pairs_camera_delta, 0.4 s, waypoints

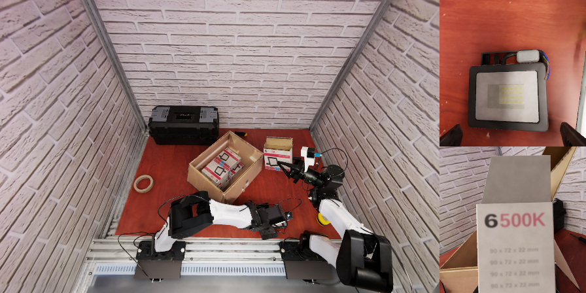R 264 61 749, -82 -48 31, 54 -47 70, 38. L 227 342 815, 48 34 81, 17 87 -47, 92. Camera 893, 2 -63 -78

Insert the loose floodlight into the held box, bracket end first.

R: position x=+0 y=+0 z=+0 grip=-3 | L: position x=+6 y=+9 z=+13 rotation rx=+0.5 ry=+1.7 rz=-0.7 grip=+1
